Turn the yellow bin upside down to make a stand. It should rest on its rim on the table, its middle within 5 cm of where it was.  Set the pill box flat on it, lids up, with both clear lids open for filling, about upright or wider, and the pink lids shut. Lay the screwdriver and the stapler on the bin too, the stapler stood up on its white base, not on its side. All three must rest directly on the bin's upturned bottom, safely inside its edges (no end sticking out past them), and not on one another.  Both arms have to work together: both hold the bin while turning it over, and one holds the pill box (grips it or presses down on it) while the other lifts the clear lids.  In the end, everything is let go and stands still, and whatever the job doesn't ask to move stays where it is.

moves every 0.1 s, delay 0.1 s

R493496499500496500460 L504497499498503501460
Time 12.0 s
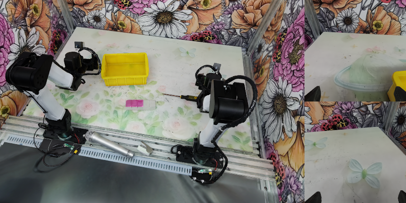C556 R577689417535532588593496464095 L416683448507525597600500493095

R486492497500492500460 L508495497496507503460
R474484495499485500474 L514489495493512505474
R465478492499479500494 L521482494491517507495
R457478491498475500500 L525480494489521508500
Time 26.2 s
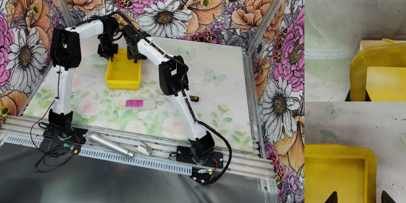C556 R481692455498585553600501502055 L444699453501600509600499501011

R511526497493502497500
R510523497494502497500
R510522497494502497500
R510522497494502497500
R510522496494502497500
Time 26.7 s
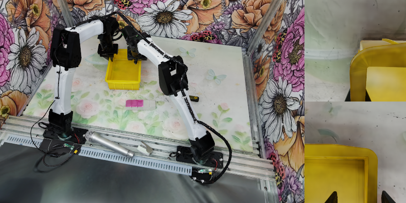C556 R482695455498585552600501502055 L444699453501600509600499501011

R510520496494502497500
R507514496496502498500
R504507497
R500501498
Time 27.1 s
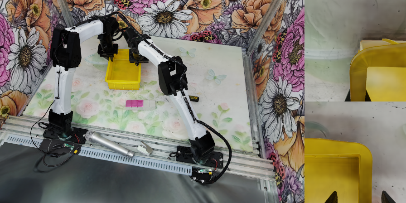C556 R484700455501587548600499500055 L444699453501600509600499501011

hold
hold
R500500499500499500460 L500500501501501500490
R500499499500499500460 L500500501500501500490
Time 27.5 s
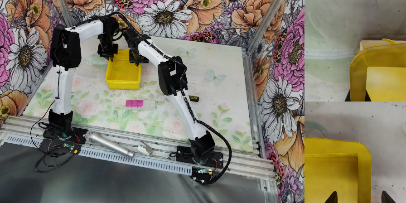C556 R484700454501588548600499500046 L444699453501600509600499501011

R499497500501499500473 L500500501500501500491
R498494501501499501493
R497494501
R498494502
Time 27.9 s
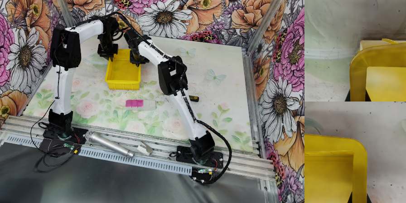C556 R485701454502588547600498499011 L444699453501600509600499501010

R497494502
R497494501
R500487502505500501500 L500494501504502500491
R502480502508502500500 L500488502507503500491
R503463504513502500500 L500470503513502500491
R504446506518502499500 L499453505519502500491
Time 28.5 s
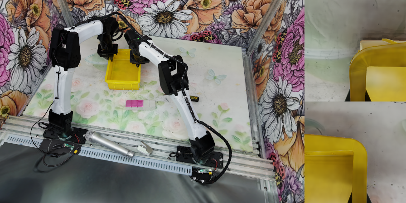C556 R485701453501587549600500499011 L443698453501599511600499500010

R506439508523502498500 L501447507525501499491
R508439509525502497500 L503448508528500498491
R509448510521501496500 L503456509530500498491
R508455512516501495500 L503463511530499498491
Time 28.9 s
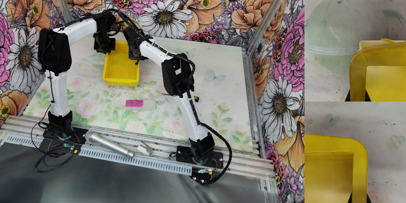C556 R484689453498580560600503499011 L442685452500596529600500499010

R507459512512500495500 L504466512531499498491
R509459510510500495500 L506465512531499498491
R510456509510500495500 L507463512532500498491
R511454508509500495500 L508462512533500498491
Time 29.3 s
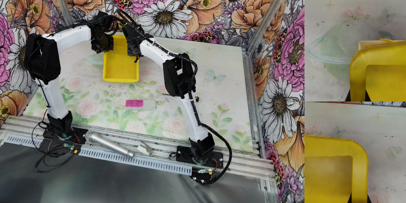C556 R482681455496573568600504501011 L441676453498583556600501502010

R512456507509500494500 L509463512533500498491
R512459507508499494500 L509464512533501498491
R512462507508499495500 L510466512533501498491
R512464506507499495500 L510466511534501499491
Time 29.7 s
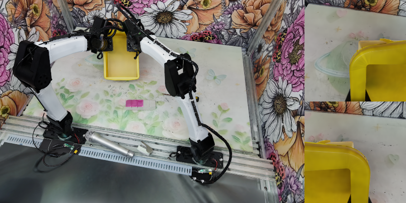C556 R482674456495570571600503503012 L441670453496565576600501505010

R511465506507499495500 L509465510535501499491
R510465506507499496500 L508463510536501499491
R509467507508498496500 L506463509536500500491
R508469507507498496500 L506464508536500501491
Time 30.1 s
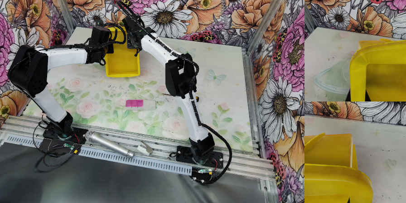C556 R482670458494568573600503505012 L441666454494542591600501506010

R506470507507498496500 L504463507537500501491
R506471508508498496500 L504463507537500500491
R505474509509498496489 L504465506535500501491
R503477508510498496489 L502466504533500501491
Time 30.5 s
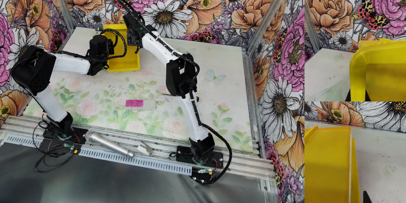C556 R482666459492566575600503507012 L441662455492518598600501508010

R502478508516499497490 L500468502525500502509
R502481507522500498490 L500472500517500501500
R503482508528501499490 L500476499511501501500
R502480511532501498490 L500479500508501498500
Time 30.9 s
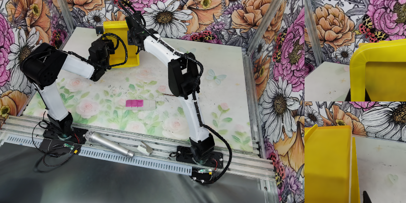C556 R482664461489558581599504510011 L440659456490499599599502510011

R500480513534502497490 L499482501506501497500
R501478513535502497490 L499482501505501496500
R503481512536504496490 L501487501505502496500
R505484511536505497490 L503491501505504495500
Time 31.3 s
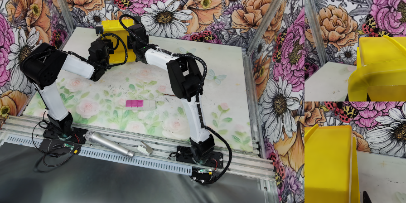C556 R480665463484532593599506515011 L439659456486499599599505514011

R506487510534506497490 L504494502504504496500
R507493509531506498490 L505498502503505497500
R509507507523507498490 L507511501503505497500
R510519504515508498490 L508521501503506497500
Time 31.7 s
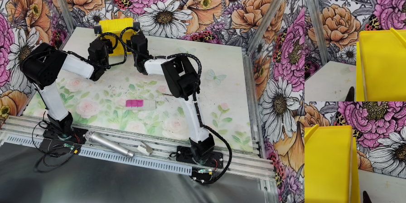C556 R478663465482508598598504518011 L437659457484499599599503516010

R510519503509508497490 L509519500503506497500
R511520500506508497490 L509519497503506498500
R512515499506508497490 L509514495504506498500
R512513499505508497490 L510512495504506498500
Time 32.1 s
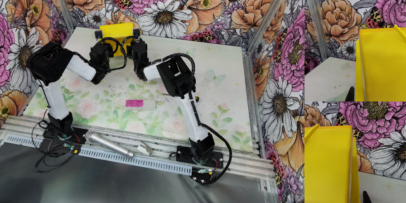C556 R477669465482499598598502518011 L437666457484500599599502516010

R512512495502507498508 L510509492502506498500
R512509493501507497500 L510506489501506498500
R513509491499507497500 L510506487499506498500
R513509491497507497500 L510506486499506498500
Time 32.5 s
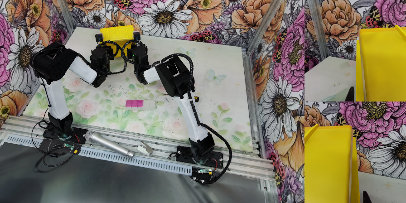C556 R478671463482496598598502518011 L437668455484498599599502516010

R512509492494507496500 L509506486497505498500
R512510492493507496500 L509507487496505497500
R512510493491506495500 L509508488495505497500
R513511494491507495500 L510508489496506497500
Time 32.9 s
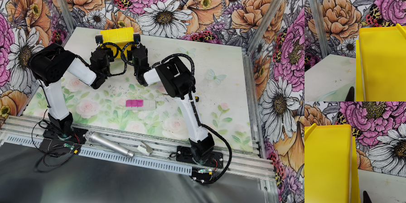C556 R478671460482498598598502518011 L437669452484500599599502516010

R512512496492506496500 L509508492497506497500
R511512498494506496500 L509509494497506497500
R511512499495506496500 L509509495498506498500
R511512499495506496500 L509509495498506498500
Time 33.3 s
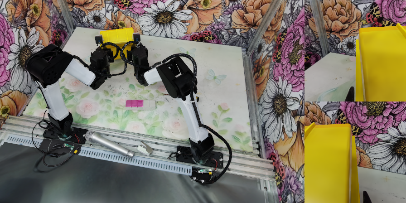C556 R478671459482501598598502518011 L437669451484502599599502516010

R511512499495506496500 L509508495498506498500
R511512499495506496500 L509508495498506498500
R511512500496506497500 L509508496498506498500
R510511502496506497500 L508507498498505499500
